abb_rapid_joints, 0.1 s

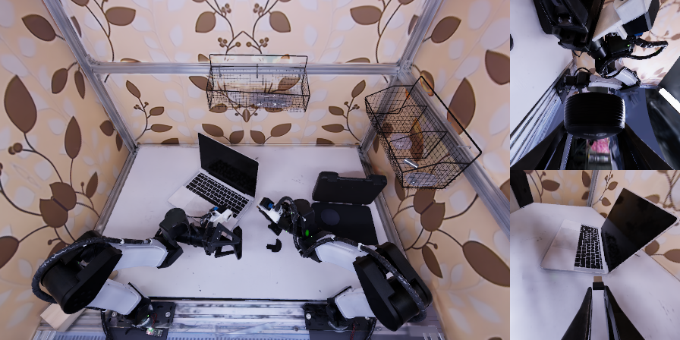R joints 28 80 26 31 -18 -26, 309 -77 128, 62 70 -36, 78 -55 28, 13. L joints -35 85 21 61 67 -90, 154 7 190, -21 -98 -1, 2 -2 100, 57. Camera -130 -58 888, 63 2 -77, 1 -100 -1
T_ROB_R: MoveAbsJ [28.4,79.6,26.1,30.5,-17.7,-25.5], vmax, fine, tool0;
T_ROB_R: g_MoveTo 12.7;
T_ROB_L: MoveAbsJ [-35.0,84.6,21.5,60.8,66.5,-89.9], vmax, fine, tool0;
T_ROB_L: g_MoveTo 56.9;

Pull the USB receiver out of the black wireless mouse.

T_ROB_R: MoveAbsJ [29.3,87.8,26.0,32.4,-0.6,-1.9], vmax, fine, tool0;
T_ROB_R: g_MoveTo 5.8;
T_ROB_L: g_MoveTo 16.3;
